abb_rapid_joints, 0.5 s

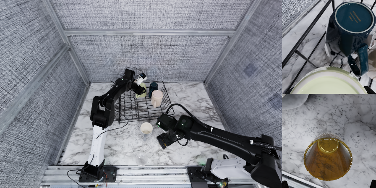R joints 55 83 62 -62 3 25, 159 -89 124, 13 6 -99, 49 -87 1, 95. L joints -16 135 117 -31 27 26, 553 56 130, 42 -60 -68, -81 -59 2, 77. Camera -61 65 795, 64 0 -77, 0 -100 0
T_ROB_R: MoveAbsJ [55.1,82.8,62.5,-62.4,3.1,25.5], vmax, fine, tool0;
T_ROB_R: g_MoveTo 94.7;
T_ROB_L: MoveAbsJ [-16.2,135.2,116.6,-31.1,27.5,25.7], vmax, fine, tool0;
T_ROB_L: g_MoveTo 77.3;

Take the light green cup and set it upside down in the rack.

T_ROB_R: MoveAbsJ [55.1,82.8,62.6,-62.3,3.0,25.5], vmax, fine, tool0;
T_ROB_R: g_MoveTo 95.1;
T_ROB_L: MoveAbsJ [-16.1,134.4,116.5,-30.7,27.7,25.4], vmax, fine, tool0;
T_ROB_L: g_MoveTo 36.4;
